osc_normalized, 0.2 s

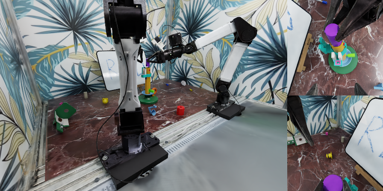R 332 -14 267, 53 81 -26, 83 -55 0, 22. L 313 74 276, 24 -67 -70, -97 -19 -15, 46. Camera -301 462 349, 77 -53 -36, -57 -82 0

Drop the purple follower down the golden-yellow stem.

[0.000, 0.000, 0.000, -0.003, -0.006, 0.002, 1.00, 0.000, 0.000, 0.000, 0.000, 0.000, 0.000, 0.02]
